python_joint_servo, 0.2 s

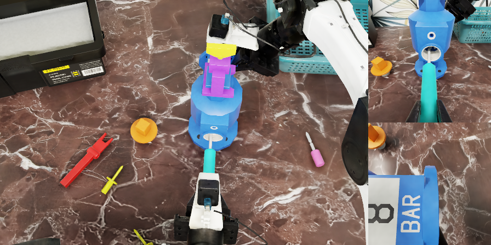R joints 14 135 122 -64 -32 -67, 468 -94 97, 4 56 -83, 99 -10 -2, 9. L joints -80 107 50 7 -67 -48, 221 -33 99, 95 -8 -31, -8 -100 1, 20. Camera 7 -2 857, 41 1 -91, 0 -100 -1
right.servo_j([0.241, 2.360, 2.129, -1.123, -0.552, -1.163])
right.gripper.move(0.009)
left.servo_j([-1.389, 1.868, 0.877, 0.122, -1.171, -0.833])
left.gripper.move(0.020)

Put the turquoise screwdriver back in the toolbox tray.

right.servo_j([0.235, 2.366, 2.140, -1.134, -0.549, -1.167])
right.gripper.move(0.000)
left.servo_j([-1.381, 1.861, 0.873, 0.110, -1.174, -0.839])
left.gripper.move(0.000)
